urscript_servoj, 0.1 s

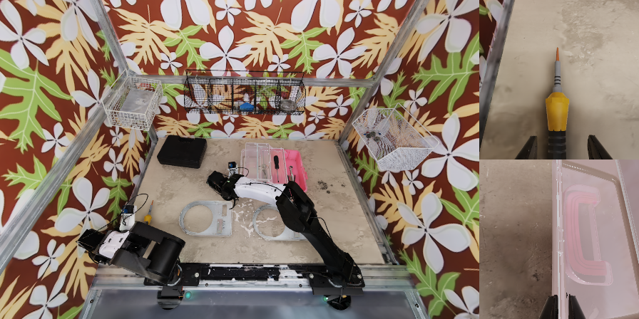R joints 56 139 112 -49 45 46, 383 54 59, 68 -25 -69, -5 -96 29, 7. L joints 73 69 25 -27 46 64, 173 464 71, 75 -1 -66, 0 -100 1, 43. Camera -127 65 865, 63 -1 -77, 0 -100 1
servoj([0.9749, 2.4251, 1.9610, -0.8478, 0.7855, 0.8000]) # right
rq_move(237) # right
servoj([1.2753, 1.2117, 0.4411, -0.4718, 0.7981, 1.1182]) # left
rq_move(142) # left

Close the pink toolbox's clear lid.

servoj([0.9150, 2.1541, 1.7195, -0.5956, 0.5932, 0.8285]) # right
rq_move(255) # right
rq_move(139) # left
